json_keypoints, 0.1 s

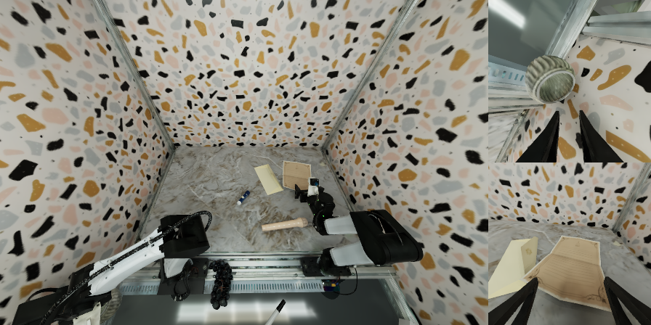R 356 -287 103, 97 2 -25, 4 -100 6, 94. L -99 550 144, -16 55 -82, -54 65 53, 28. Camera -53 60 794, 64 -2 -77, -1 -100 1
{"right": {"points": [240.3, -289.9, 133.4, 354.2, -230.4, 99.5, 358.5, -344.3, 106.4]}, "left": {"points": [-80.5, 484.9, 242.3, -112.6, 566.1, 156.5, -86.3, 534.8, 130.6]}}

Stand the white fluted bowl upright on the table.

{"right": {"points": [240.3, -289.9, 133.5, 354.2, -230.4, 99.6, 358.5, -344.3, 106.5]}, "left": {"points": [-96.2, 490.2, 248.6, -126.6, 567.6, 158.8, -96.8, 538.2, 136.0]}}
